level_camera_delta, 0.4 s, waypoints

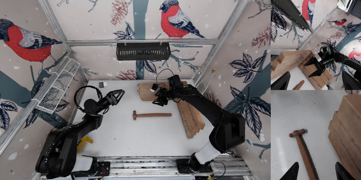R 138 613 432, -62 73 27, 37 -3 93, 65. L -86 497 402, 82 -22 53, 25 -69 -68, 94. Camera 798, 0 77 64, 100 1 0

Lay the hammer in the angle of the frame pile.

R446562473494467501501 L500500500500500500501
